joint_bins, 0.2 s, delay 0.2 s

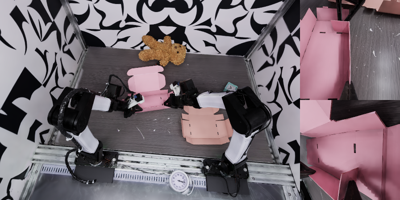R joints 31 110 54 1 -30 35, 320 -15 25, 16 68 -71, 16 -73 -66, 0. L joints -12 96 32 4 48 51, 269 123 31, 17 -79 -59, -97 -24 4, 1. Camera -120 46 840, 49 3 -87, 8 -100 1

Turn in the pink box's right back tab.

117 130 135 117 123 118 0 128 128 128 128 128 128 0
